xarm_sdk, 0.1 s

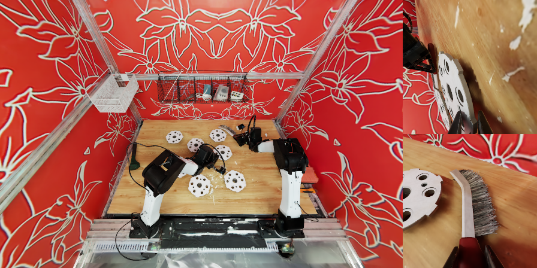R 561 -190 21, 71 47 -52, 55 -83 -1, 30. L 381 -30 31, 55 -60 -58, -39 42 -82, 14. Camera -60 64 791, 64 1 -76, 0 -100 -1
right.set_servo_cartesian([560.6, -190.3, 21.2, -179.4, -58.9, 33.0])
right.set_gripper_position(272)
left.set_servo_cartesian([380.9, -30.3, 30.8, -125.2, -0.1, -137.3])
left.set_gripper_position(132)

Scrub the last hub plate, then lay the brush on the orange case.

right.set_servo_cartesian([558.4, -194.8, 54.6, -177.4, -58.9, 31.3])
right.set_gripper_position(0)
left.set_servo_cartesian([379.0, -29.3, 28.0, -126.0, 0.0, -137.5])
left.set_gripper_position(95)
